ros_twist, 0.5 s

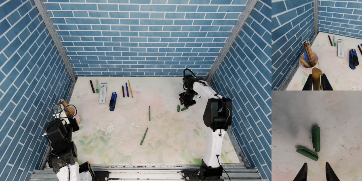R 428 -284 61, 0 0 -100, -92 -39 0, 30. L 234 403 259, 88 31 -35, 34 -94 1, 16. Camera -120 73 888, 64 -2 -77, -1 -100 1

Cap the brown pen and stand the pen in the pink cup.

right_twist: {linear: {x: 0.000, y: 0.000, z: 0.000}, angular: {x: 0.00, y: 0.00, z: 0.00}}
right_gripper: {position: 0.030}
left_twist: {linear: {x: 0.122, y: 0.097, z: 0.041}, angular: {x: 0.22, y: -0.32, z: 0.88}}
left_gripper: {position: 0.000}
